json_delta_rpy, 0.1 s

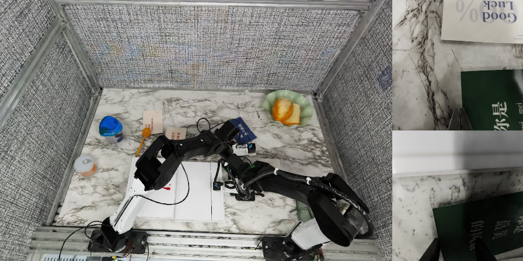R 202 -145 24, 19 -3 -98, 98 0 19, 38. L 334 -140 14, 2 -60 -80, -100 -2 -1, 0. Camera -132 24 933, 56 2 -83, 4 -100 0

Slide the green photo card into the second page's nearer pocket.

{"right": {"position": {"x": 2.9, "y": -0.5, "z": 8.2}, "rotation": {"roll": 0.0, "pitch": -0.4, "yaw": 0.0}, "grip": 0.43}, "left": {"position": {"x": 1.2, "y": -0.1, "z": -0.6}}}
